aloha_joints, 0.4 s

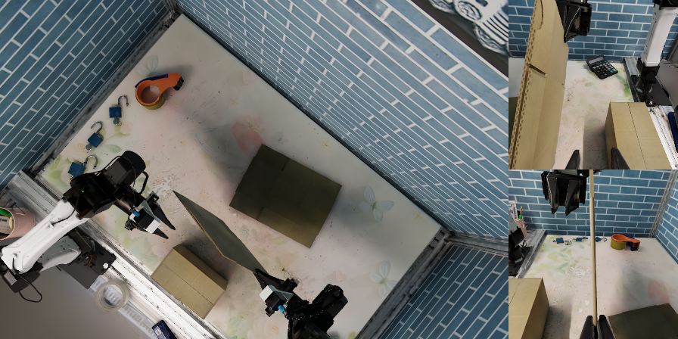R joints 0 94 87 -71 -78 -82, 313 -146 305, 6 98 -20, 100 -4 7, 2. L joints -10 83 80 -62 72 60, 257 97 313, -3 -96 -29, -100 2 7, 23. Camera 445 -27 1355, 6 5 -100, 62 -79 0
[-0.170, 1.449, 1.393, -1.074, 1.254, 1.039, 0.25, -0.006, 1.634, 1.511, -1.246, -1.364, -1.440, 0.03]

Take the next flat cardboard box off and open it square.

[-0.174, 1.435, 1.416, -1.053, 1.285, 1.051, 0.26, -0.006, 1.655, 1.498, -1.252, -1.381, -1.411, 0.00]
